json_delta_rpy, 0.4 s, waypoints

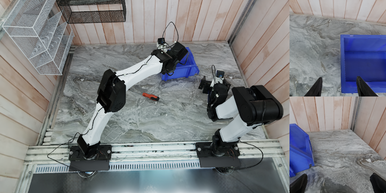R 347 -341 105, 94 -29 -20, -28 -96 5, 96. L 431 -52 170, 76 10 -65, 15 -99 2, 55. Camera -184 35 842, 51 0 -86, -2 -100 -2

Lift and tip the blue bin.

{"right": {"position": {"x": 0.0, "y": 0.0, "z": 0.1}}, "left": {"position": {"x": -4.8, "y": -10.5, "z": -4.1}, "rotation": {"roll": 2.1, "pitch": 3.2, "yaw": 0.2}}}
